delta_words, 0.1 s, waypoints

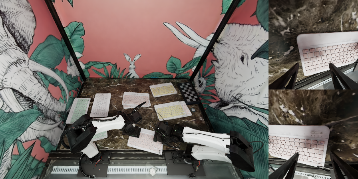R 190 836 231, -20 97 10, 94 22 -24, 80. L 4 833 272, 23 97 -4, 94 -24 -24, 78. Camera 869, 1 77 64, 100 -1 0

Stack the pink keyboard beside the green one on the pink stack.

R left 2 down 10 near 1 tipnear 1 tipright 1 open 1 L down 15 tipnear 1 ccw 1 tipleft 1 close 1
